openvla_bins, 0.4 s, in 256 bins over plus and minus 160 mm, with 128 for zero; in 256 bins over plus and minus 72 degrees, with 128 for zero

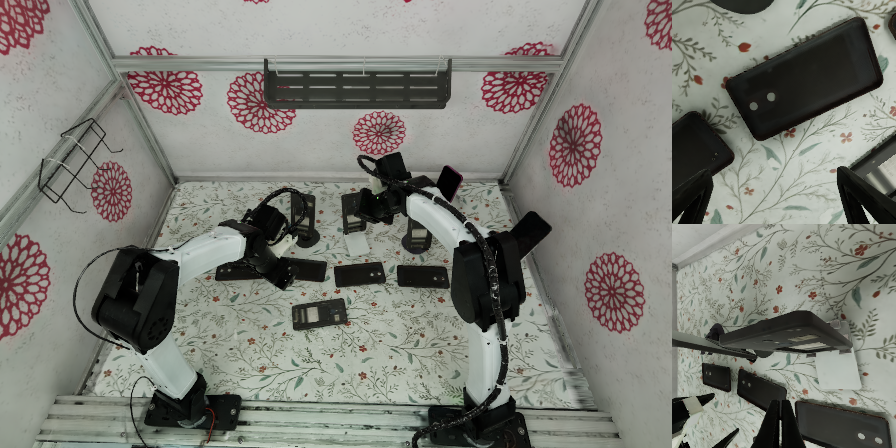R 60 -28 933, -48 18 86, 85 33 41, 1. L -160 130 934, 13 43 89, 83 44 -34, 93. Camera 867, -2 -63 -78

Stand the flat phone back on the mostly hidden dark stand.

128 128 128 128 128 128 5 203 157 102 113 147 178 255
